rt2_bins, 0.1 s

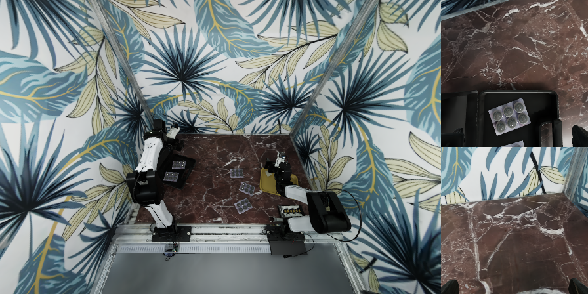R 391 -311 134, 93 -15 -33, -16 -99 0, 93. L 457 324 213, 51 -19 -84, -32 -95 2, 93. Camera -103 63 900, 62 -2 -78, -1 -100 2

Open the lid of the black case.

0 128 128 128 128 128 128 0 129 135 129 128 127 128 0
